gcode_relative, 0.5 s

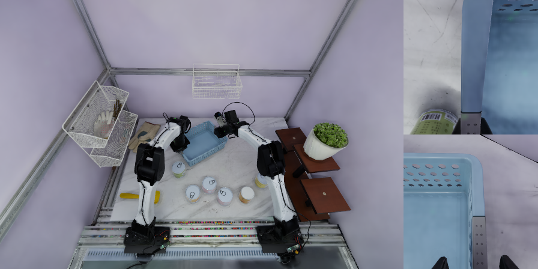R 573 -56 79, 53 38 -75, 57 -82 -1, 46. L 421 182 78, 6 6 -100, 55 -83 -2, 11. Camera -122 68 892, 63 -2 -77, -1 -100 1

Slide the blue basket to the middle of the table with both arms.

T1 G91 G1 X0.7 Y0.0 Z-0.3 A0.1 B-0.2 C-0.1 S0.0
T2 G91 G1 X-1.0 Y0.9 Z1.0 A0.1 B0.1 C0.1 S0.0
